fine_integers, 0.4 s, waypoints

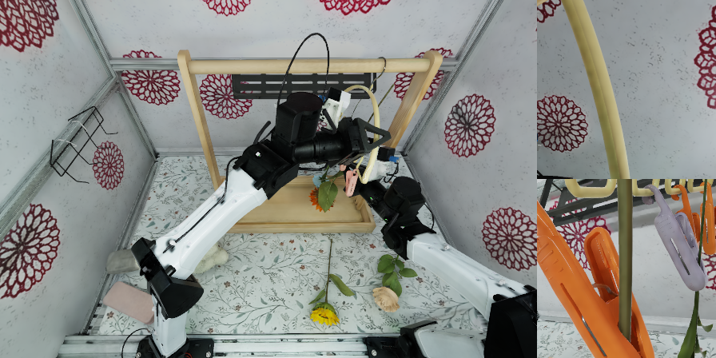R 411 -162 298, 88 47 3, 45 -83 -33, 3. L 306 -159 477, 20 -98 -6, -43 -15 89, 35. Camera -59 59 798, 64 -1 -77, -1 -100 0
41115,-16219,29825,-18561,-1427,-17533,299,30582,-15948,47723,16453,-2191,5103,3474

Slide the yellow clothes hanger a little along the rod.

41125,-16219,29822,-18567,-1413,-17541,0,31018,-17289,47856,16604,-1880,5077,3430
